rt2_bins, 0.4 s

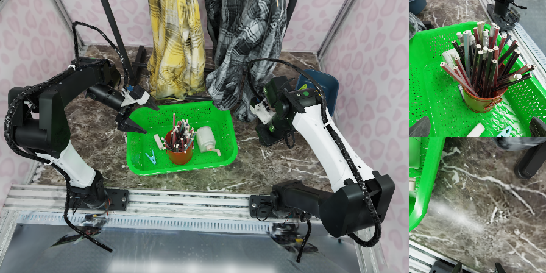R 180 -243 162, 11 7 -99, 50 -87 0, 31. L 225 136 184, -25 -84 -48, -97 25 6, 93. Camera -188 -47 857, 47 0 -88, 4 -100 2

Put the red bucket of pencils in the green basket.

0 128 128 128 128 128 128 168 128 127 129 128 128 128 0
